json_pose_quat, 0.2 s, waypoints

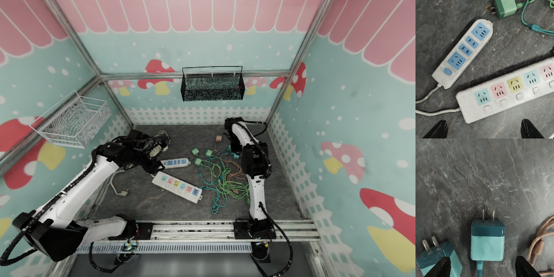R 435 -278 71, -5 -30 -95, -99 13 2, 58. L 267 177 200, 29 -29 -91, -70 -72 0, 65. Camera -58 -76 795, 63 0 -77, -1 -100 0
{"right": {"position": [0.435, -0.278, 0.071], "rotation": [0.123, 0.654, -0.740, 0.097], "gripper": 0.058}, "left": {"position": [0.267, 0.177, 0.200], "rotation": [0.079, 0.906, -0.368, 0.194], "gripper": 0.065}}

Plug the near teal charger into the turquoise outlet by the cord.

{"right": {"position": [0.430, -0.282, 0.062], "rotation": [0.105, 0.647, -0.750, 0.083]}, "left": {"position": [0.268, 0.178, 0.199], "rotation": [0.077, 0.906, -0.369, 0.194], "gripper": 0.063}}
